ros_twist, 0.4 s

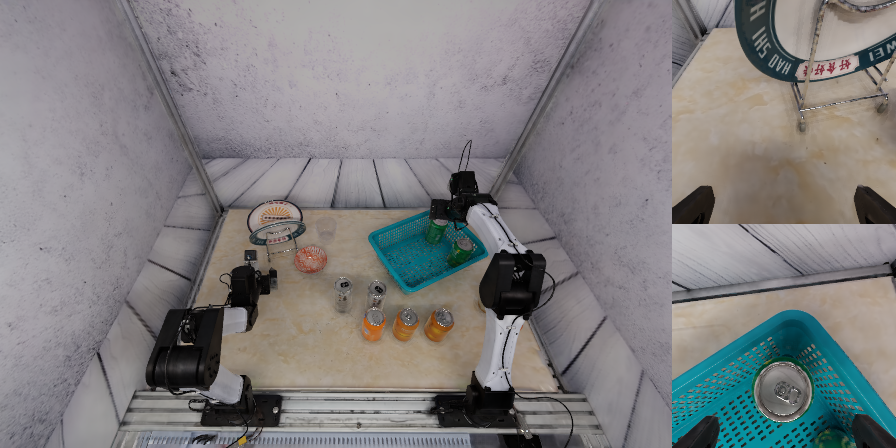R 565 -325 176, 61 -9 -79, -16 -99 -1, 82. L 384 325 81, 87 9 -48, 8 -100 -6, 88. Camera -125 53 898, 66 1 -75, 0 -100 -1

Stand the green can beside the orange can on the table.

right_twist: {linear: {x: 0.000, y: 0.000, z: -0.001}, angular: {x: 0.00, y: 0.00, z: 0.00}}
right_gripper: {position: 0.082}
left_twist: {linear: {x: 0.000, y: 0.000, z: 0.000}, angular: {x: 0.00, y: 0.00, z: 0.00}}
left_gripper: {position: 0.088}
